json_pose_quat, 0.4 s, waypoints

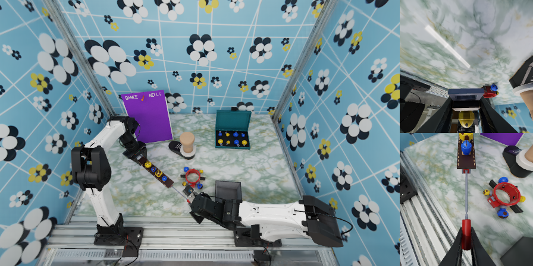R 114 -16 104, 42 57 -71, 78 -62 -3, 13. L 320 246 115, -24 -28 -93, 79 -61 -2, 40. Camera -110 -53 880, 63 1 -78, 1 -100 0
{"right": {"position": [0.114, -0.016, 0.104], "rotation": [0.179, -0.835, -0.397, -0.336], "gripper": 0.013}, "left": {"position": [0.320, 0.246, 0.115], "rotation": [0.071, 0.881, 0.435, -0.173], "gripper": 0.040}}

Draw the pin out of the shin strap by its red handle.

{"right": {"position": [0.111, -0.021, 0.105], "rotation": [0.173, -0.834, -0.403, -0.335], "gripper": 0.000}, "left": {"position": [0.321, 0.246, 0.115], "rotation": [0.073, 0.879, 0.440, -0.169], "gripper": 0.000}}
